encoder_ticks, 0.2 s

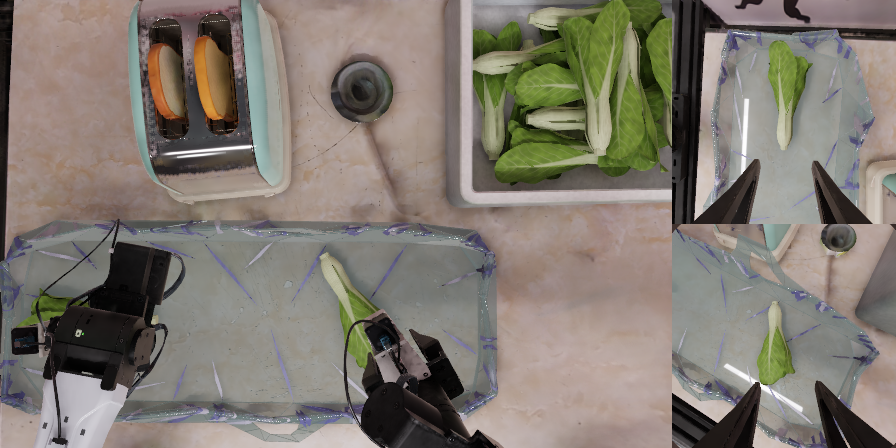R joints 54 82 61 -39 12 21, 237 -41 144, 46 26 -85, 49 -87 0, 58. L joints -11 93 73 -77 -23 -105, 266 324 131, -3 42 -91, 100 7 -1, 57. Camera 366 10 953, 4 3 -100, 0 -100 -3
2659,2983,2745,1600,2189,2285,58,1928,3107,2878,1175,1786,855,57

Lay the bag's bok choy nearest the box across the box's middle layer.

2733,3007,2719,1628,2218,2338,58,1926,3111,2877,1175,1785,853,56
